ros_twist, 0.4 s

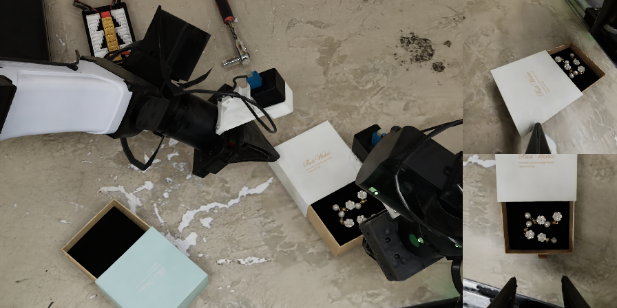R 109 -222 69, 32 11 -94, 31 -95 0, 48. L 250 -116 49, -25 -79 -56, -97 23 11, 0. Camera -120 4 725, 49 -10 -87, -20 -98 0

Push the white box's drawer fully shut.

right_twist: {linear: {x: 0.000, y: 0.000, z: 0.000}, angular: {x: 0.00, y: 0.00, z: 0.00}}
right_gripper: {position: 0.049}
left_twist: {linear: {x: -0.002, y: 0.001, z: 0.000}, angular: {x: 0.00, y: 0.02, z: 0.01}}
left_gripper: {position: 0.000}
